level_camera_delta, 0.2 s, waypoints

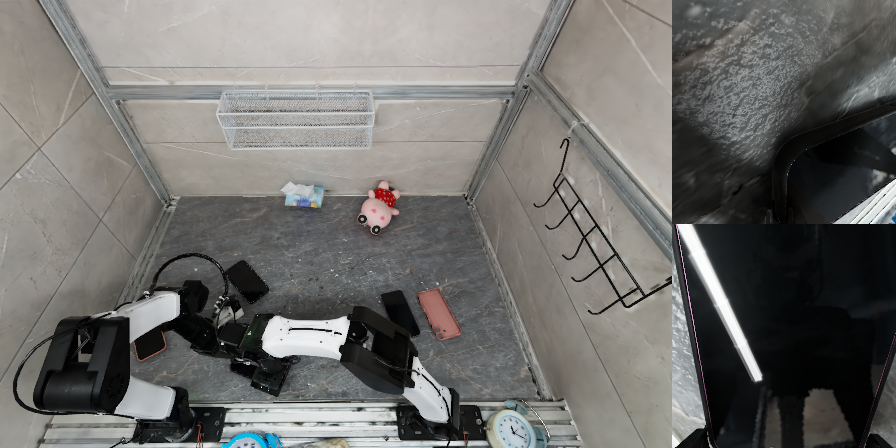R -141 863 225, 2 100 -1, 32 1 95, 72. L -274 868 272, 51 84 -21, 80 -55 -26, 11. Camera 888, 0 77 64, 100 0 0

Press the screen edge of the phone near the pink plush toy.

R505516498500500497499 L502496506502499497501
